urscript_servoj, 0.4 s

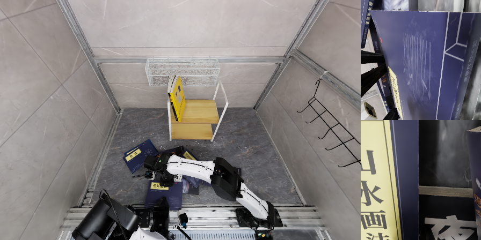R joints 69 139 115 -67 1 -18, 169 127 26, 0 -2 -100, 100 -7 1, 0. L joints -117 97 31 -54 -48 -38, 57 144 38, 82 -4 -58, -58 2 -82, 47. Camera -50 65 801, 65 0 -76, 0 -100 0
servoj([1.2002, 2.4220, 2.0086, -1.1670, 0.0139, -0.3136]) # right
rq_move(255) # right
servoj([-2.0382, 1.6870, 0.5346, -0.9466, -0.8394, -0.6715]) # left
rq_move(128) # left

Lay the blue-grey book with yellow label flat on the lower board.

servoj([1.1962, 2.4133, 2.0108, -1.1709, 0.0104, -0.3158]) # right
servoj([-2.1005, 1.7892, 0.5987, -1.1707, -0.9210, -0.8905]) # left
rq_move(155) # left
